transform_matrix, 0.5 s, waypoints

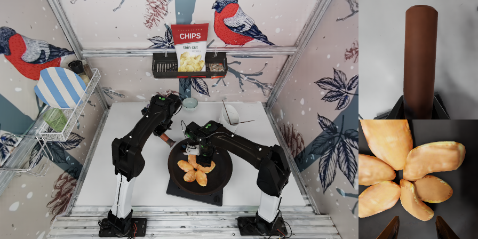R 256 -69 125, 2 -7 -100, 95 -31 4, 47. L 390 162 182, 19 29 -94, 80 -60 -2, 31. Camera -119 51 884, 64 0 -77, -1 -100 -1
right matrix: 0.308 0.951 0.023 0.256 0.950 -0.306 -0.069 -0.069 -0.059 0.043 -0.997 0.125; gripper: 0.047
left matrix: 0.567 0.802 0.191 0.390 0.749 -0.598 0.287 0.162 0.344 -0.020 -0.939 0.182; gripper: 0.031

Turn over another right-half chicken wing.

right matrix: -0.091 0.994 0.061 0.258 0.943 0.105 -0.315 -0.087 -0.320 0.029 -0.947 0.111
left gripper: 0.025
